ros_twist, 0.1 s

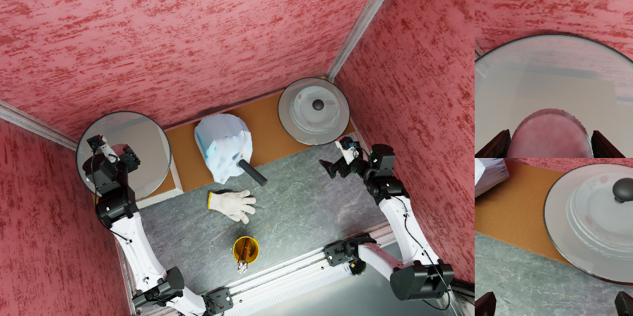R 364 -333 196, 74 27 -62, 34 -94 0, 96. L 593 375 315, 82 11 -56, 12 -99 -1, 70. Camera 250 77 1064, 25 -8 -97, -34 -94 -1

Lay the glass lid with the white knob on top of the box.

right_twist: {linear: {x: 0.000, y: 0.000, z: 0.000}, angular: {x: 0.00, y: 0.00, z: 0.00}}
right_gripper: {position: 0.097}
left_twist: {linear: {x: 0.002, y: 0.038, z: -0.055}, angular: {x: 0.01, y: 0.02, z: 0.04}}
left_gripper: {position: 0.030}
